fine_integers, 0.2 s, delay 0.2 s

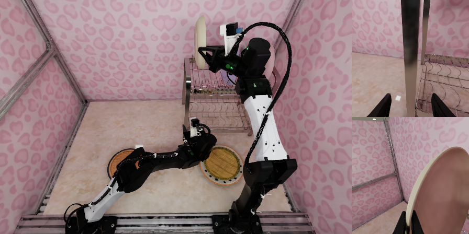R 449 -149 548, 60 79 10, 80 -58 -16, 6. L 412 -121 157, 96 26 -9, 26 -97 0, 56. Camera -130 -52 873, 64 0 -77, -1 -100 -1
44945,-14922,54834,-15880,-6396,-16229,648,41160,-12106,15745,-21810,-2899,-19909,5647

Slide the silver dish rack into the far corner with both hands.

47992,-14944,51922,-16039,-6054,-15890,0,41157,-12099,15742,-21809,-2895,-19904,5716
